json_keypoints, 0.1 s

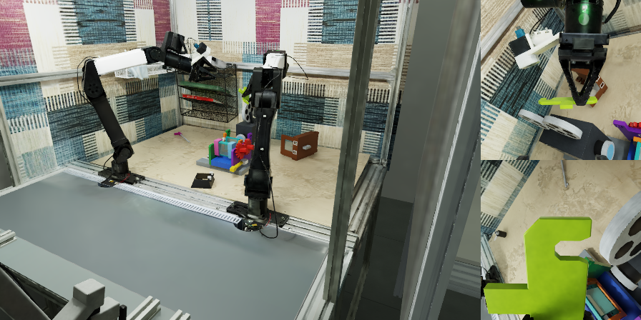R 393 -64 294, 11 79 -60, 59 -54 -60, 32. L 304 47 395, 58 -75 -31, -75 -36 -55, 41. Camera -864 -705 576, 82 44 -37, 47 -88 0
{"right": {"points": [379.3, -159.3, 366.3, 377.5, -50.4, 309.6, 407.9, -78.2, 278.7]}, "left": {"points": [233.7, 137.3, 432.4, 280.8, 36.5, 378.0, 326.6, 58.2, 411.5]}}

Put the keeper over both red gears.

{"right": {"points": [361.3, -146.6, 391.3, 360.0, -36.0, 341.2, 383.9, -52.6, 317.9]}, "left": {"points": [233.7, 137.3, 432.5, 281.0, 36.6, 378.2, 326.4, 58.1, 411.4]}}
